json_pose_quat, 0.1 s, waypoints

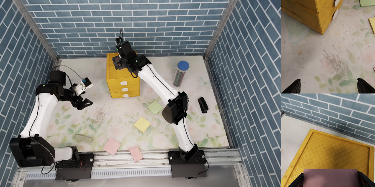R 485 37 287, 72 31 -62, 40 -92 1, 75. L 289 232 201, 30 -47 -83, -82 -57 2, 84. Camera -144 -44 986, 50 -2 -87, -3 -100 0
{"right": {"position": [0.485, 0.037, 0.287], "rotation": [0.085, -0.881, -0.185, -0.428], "gripper": 0.075}, "left": {"position": [0.289, 0.232, 0.201], "rotation": [0.146, 0.848, -0.441, 0.256], "gripper": 0.084}}

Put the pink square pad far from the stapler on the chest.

{"right": {"position": [0.483, 0.036, 0.284], "rotation": [0.082, -0.883, -0.187, -0.423], "gripper": 0.034}, "left": {"rotation": [0.143, 0.851, -0.436, 0.256], "gripper": 0.083}}
